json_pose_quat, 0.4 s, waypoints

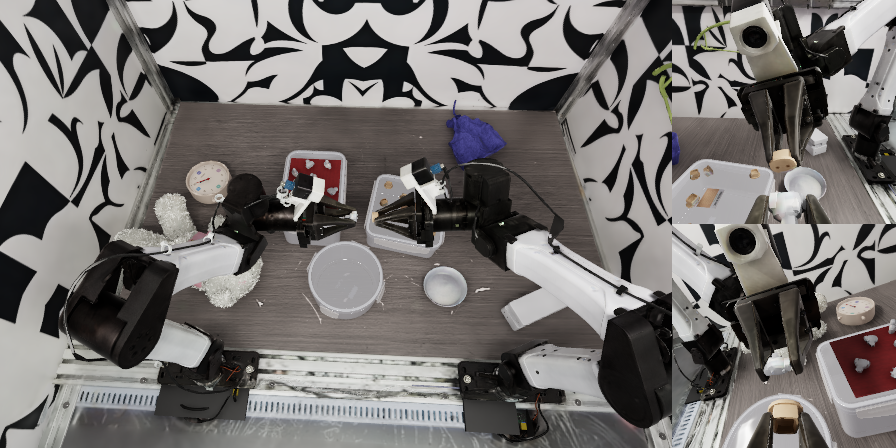R 244 -32 231, 2 98 -19, 95 -8 -30, 13. L 243 29 230, 0 -100 2, -100 0 2, 20. Camera -99 29 843, 47 3 -88, 5 -100 -1
{"right": {"position": [0.244, -0.032, 0.231], "rotation": [0.508, -0.628, -0.449, -0.382], "gripper": 0.013}, "left": {"position": [0.243, 0.029, 0.230], "rotation": [0.508, 0.500, -0.490, 0.502], "gripper": 0.020}}

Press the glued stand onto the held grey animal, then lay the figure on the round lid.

{"right": {"position": [0.243, -0.032, 0.239], "rotation": [0.509, -0.617, -0.455, -0.392], "gripper": 0.000}, "left": {"gripper": 0.000}}
